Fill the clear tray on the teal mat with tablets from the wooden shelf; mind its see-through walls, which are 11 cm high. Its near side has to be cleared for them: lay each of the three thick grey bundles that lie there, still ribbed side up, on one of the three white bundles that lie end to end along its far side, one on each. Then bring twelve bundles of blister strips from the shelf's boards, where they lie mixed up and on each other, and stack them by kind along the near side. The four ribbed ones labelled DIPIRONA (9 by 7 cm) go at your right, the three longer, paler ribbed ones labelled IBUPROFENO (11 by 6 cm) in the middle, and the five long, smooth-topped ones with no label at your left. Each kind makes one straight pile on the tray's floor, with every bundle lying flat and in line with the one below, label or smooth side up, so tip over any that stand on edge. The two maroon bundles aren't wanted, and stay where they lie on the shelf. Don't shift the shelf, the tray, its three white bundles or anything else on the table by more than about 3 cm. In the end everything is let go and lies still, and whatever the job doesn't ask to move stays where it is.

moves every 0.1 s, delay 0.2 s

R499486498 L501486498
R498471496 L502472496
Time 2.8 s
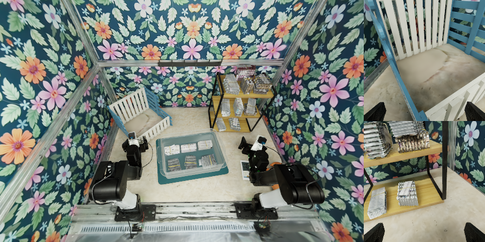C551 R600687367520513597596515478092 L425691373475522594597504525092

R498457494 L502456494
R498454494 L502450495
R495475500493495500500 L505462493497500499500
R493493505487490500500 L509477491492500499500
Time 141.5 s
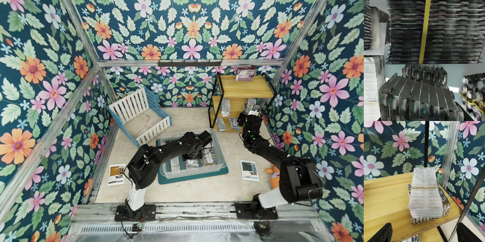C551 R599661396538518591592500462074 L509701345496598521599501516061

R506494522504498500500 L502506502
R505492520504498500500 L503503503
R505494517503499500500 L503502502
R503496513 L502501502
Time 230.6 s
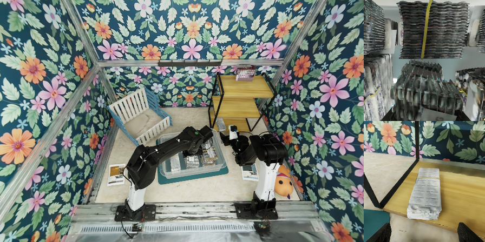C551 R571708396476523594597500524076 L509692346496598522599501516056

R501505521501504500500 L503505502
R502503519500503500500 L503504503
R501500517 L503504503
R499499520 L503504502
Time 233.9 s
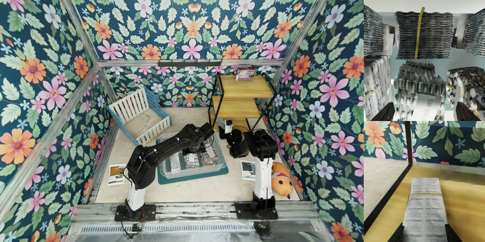C551 R569710411480522595598500520043 L511684348500597524599496516072

L489468498499497501500
R501494494 L486477497498496500500
R503486488 L485479499499495498500
R507477478499498499490 L486481500500494496500
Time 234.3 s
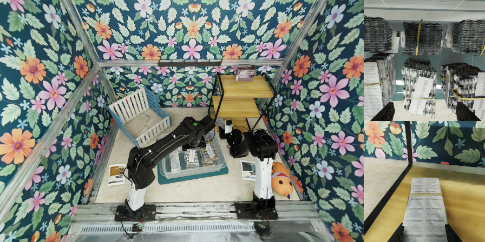C551 R569710411480522595598500520043 L510672347501597525599495516072

R510468470499496498490 L488479501501494494500
R509465475500495498490 L491478500502494493500
R505462475501493497490 L492475501504494492500
R502465471500492495490 L493474501504494492500
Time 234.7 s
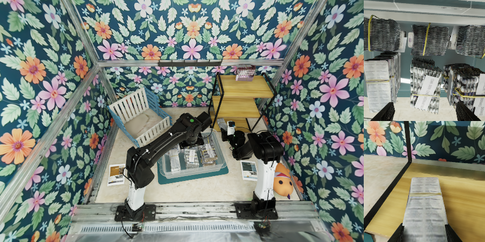C551 R573705403480525595598501520043 L507669348502597524598493521072

R500469466499491494490 L493475502504494492500
R499468464499491493490 L493476503504493491500
R496468463499490493490 L492477503504493491500
R495471461498490493490 L492477503504493491500
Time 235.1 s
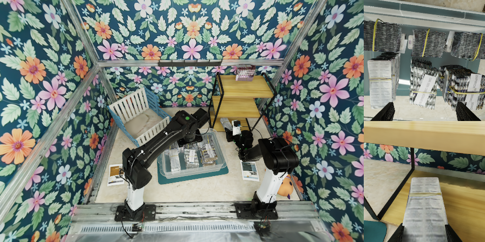C551 R575694395476524594597498526043 L506664349506596526596487524072

R490473460498490492490 L493477504504493491500
R486477460497491492490 L494477504505493491500
R483481459497491492490 L495476504505493490500
R478484460497492492490 L495476504506493490500
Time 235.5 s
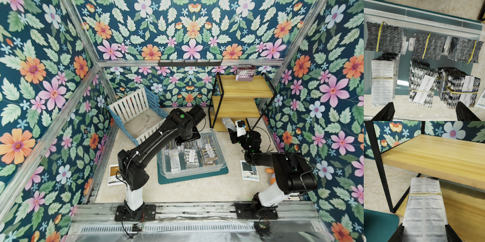C551 R575682385471524593594492532043 L503661351509596528594482529072

R473485460498492491490 L495476505506492490500
R472480463500492491490 L496476506506493490500
R473486466500495491490 L497478507506493490500
R472494468499498491490 L498478507506493490500
